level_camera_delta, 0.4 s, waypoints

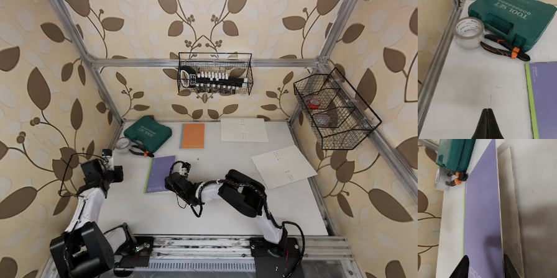R -202 841 427, -60 54 60, 66 75 -2, 36. L -433 756 443, -6 66 75, 100 0 8, 0. Camera 884, -1 77 64, 100 1 0

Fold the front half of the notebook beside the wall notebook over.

R519490502502501503501 L500499501501500500500
